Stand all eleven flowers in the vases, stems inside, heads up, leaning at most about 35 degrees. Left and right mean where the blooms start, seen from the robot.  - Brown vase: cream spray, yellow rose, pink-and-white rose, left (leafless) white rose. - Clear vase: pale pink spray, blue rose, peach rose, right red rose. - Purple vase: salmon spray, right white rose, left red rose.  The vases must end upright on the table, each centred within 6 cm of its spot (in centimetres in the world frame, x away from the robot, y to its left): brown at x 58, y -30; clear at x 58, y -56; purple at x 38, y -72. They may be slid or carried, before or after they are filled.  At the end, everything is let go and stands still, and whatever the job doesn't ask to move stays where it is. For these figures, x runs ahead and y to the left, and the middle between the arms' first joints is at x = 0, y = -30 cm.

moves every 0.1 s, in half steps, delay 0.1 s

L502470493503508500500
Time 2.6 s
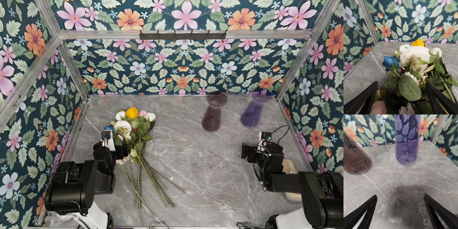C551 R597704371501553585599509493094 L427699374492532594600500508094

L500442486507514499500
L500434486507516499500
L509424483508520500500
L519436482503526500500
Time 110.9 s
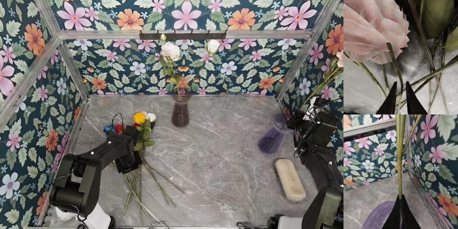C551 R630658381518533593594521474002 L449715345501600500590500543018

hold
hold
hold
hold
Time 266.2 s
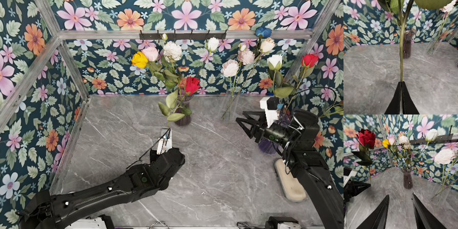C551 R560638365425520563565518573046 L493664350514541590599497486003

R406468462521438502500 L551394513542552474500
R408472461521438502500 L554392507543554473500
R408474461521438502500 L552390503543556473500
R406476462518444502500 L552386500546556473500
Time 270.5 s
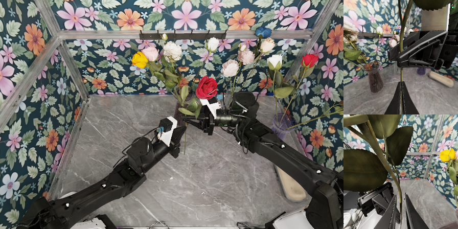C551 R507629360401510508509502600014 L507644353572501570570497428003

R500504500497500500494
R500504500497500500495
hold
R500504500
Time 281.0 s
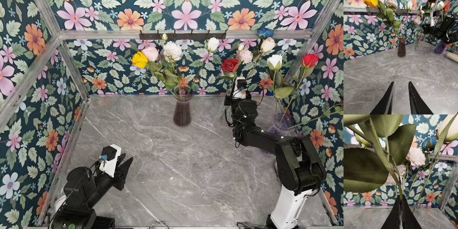C551 R571648416505490599600494494004 L458655330547530583587499451029

R499514501508498500500
R499518501507498502500
R499516501506498500500
R497514503506498500500
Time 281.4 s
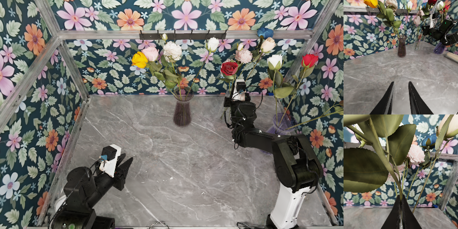C551 R571651416505488599600494494004 L458655330547530583587499451029

R497516503506498500500
R497514503
R496510501
R497504500
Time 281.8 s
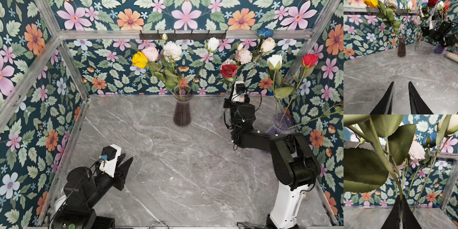C551 R571653416505487599600494494004 L458655330547530583587499451029

R497502500
R497502500
R496504501
R496504501
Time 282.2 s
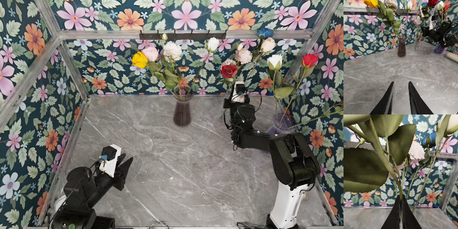C551 R571653416505486599600494494004 L458655330547530583587499451029

R496502501
hold
R497496500
hold
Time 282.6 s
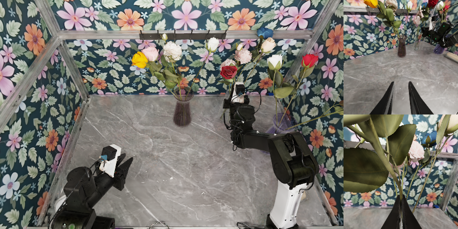C551 R571653416505486599600494494004 L458655330547530583587499451029

hold
hold
R499500499500498500537
R499500499500498500537
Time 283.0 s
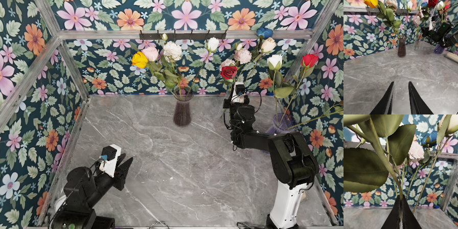C551 R571653416505485599600494494011 L458655330547530583587499451029

R500500500500500500522
hold
hold
hold
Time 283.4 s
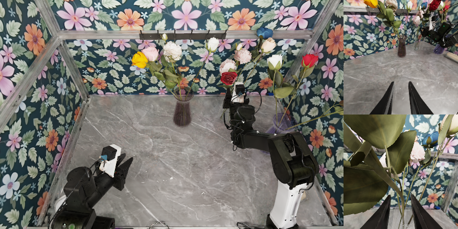C551 R570653416504485599600494495040 L458655330547530583587499451029

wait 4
R502504473
R501506446
R502502421
R502470407508500503500
R498444402514500506500
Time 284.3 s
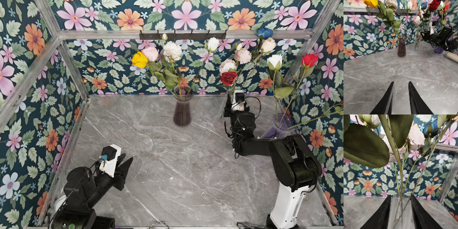C551 R571662409504493600600491496040 L458655330547530583587499451029

R500446404514500506500
R501460408507500507500
R502472410500500508500
R502480410493500510500
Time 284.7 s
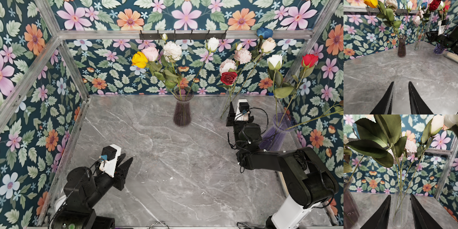C551 R571658394502491600600493497040 L458655330547530583587499451029

R501488411486498511500
R500498442486500508500
R500512450481500507500
R500526456479500507500
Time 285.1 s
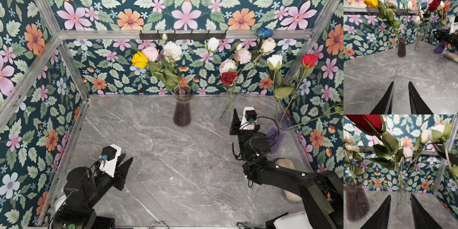C551 R571654381501493600600497498040 L458655330547530583587499451029

R498530449476498506500
R502516462483500505500
R501514469486500505500
R502522473484500504500
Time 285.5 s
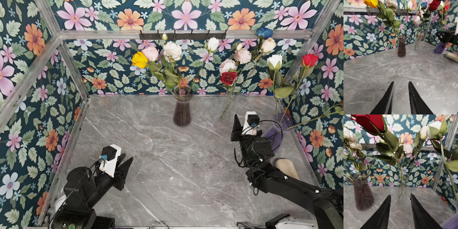C551 R571655375500499600600499500040 L458655330547530583587499451029

R501524472484500504500
R501514475487500504500
R499510476489500503500
R501514477489500503500
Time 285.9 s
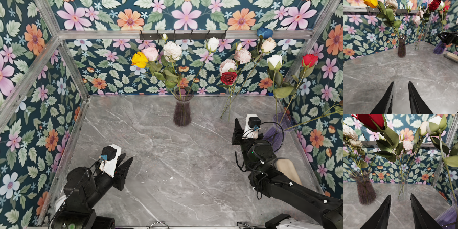C551 R571656371499504600600500501040 L458655330547530583587499451029

R502514476489502503500
R502514479490502504500
R502512484491502503500
R502510490493502501500
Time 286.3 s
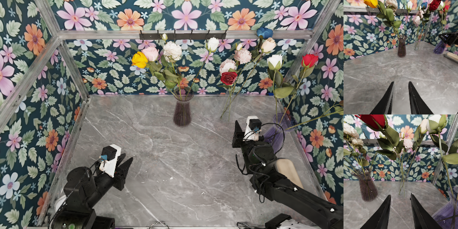C551 R571657369499507600600501501040 L458655330547530583587499451029

R502508493
R502506493
R502502493
R502500493
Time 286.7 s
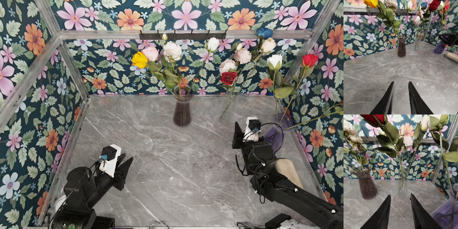C551 R571658368499509600600500501040 L458655330547530583587499451029

R500500494
hold
hold
hold
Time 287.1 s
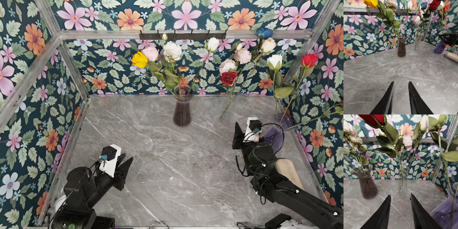C551 R571658368500509600600501500040 L458655330547530583587499451029

hold
hold
hold
hold
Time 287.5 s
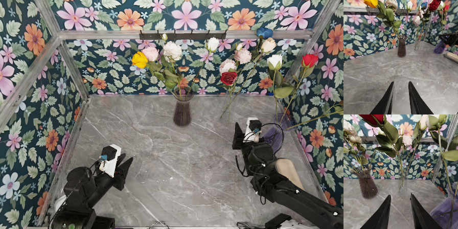C551 R571658368500510600600501500040 L458655330547530583587499451029

hold
hold
hold
hold
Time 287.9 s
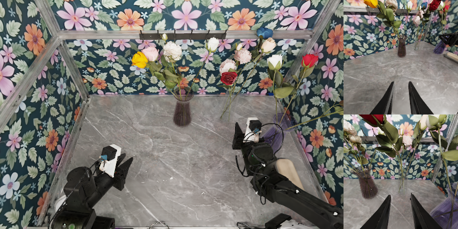C551 R571658368500510600600501500040 L458655330547530583587499451029

hold
hold
hold
hold
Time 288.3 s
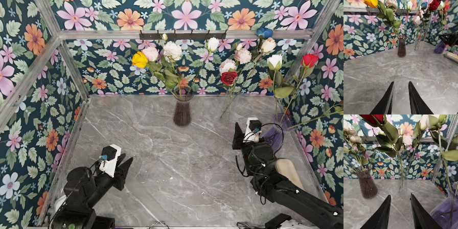C551 R571658368500510600600501500040 L458655330547530583587499451029

done
